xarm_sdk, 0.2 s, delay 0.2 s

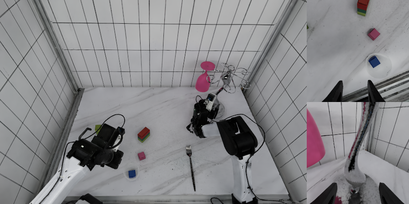R 532 -288 114, 75 -65 -8, -65 -76 4, 66. L 186 213 171, 34 -13 -93, -39 -92 -1, 36. Camera -130 60 897, 65 -1 -76, 0 -100 1
right.set_servo_cartesian([532.3, -287.8, 114.2, 151.8, -85.1, -12.5])
right.set_gripper_position(600)
left.set_servo_cartesian([185.7, 213.4, 170.9, -179.5, -21.5, -22.9])
left.set_gripper_position(327)

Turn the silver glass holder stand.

right.set_servo_cartesian([572.8, -306.0, 122.8, 124.5, -88.8, 17.4])
right.set_gripper_position(599)
left.set_servo_cartesian([185.7, 213.5, 171.0, -179.5, -21.5, -22.8])
left.set_gripper_position(331)
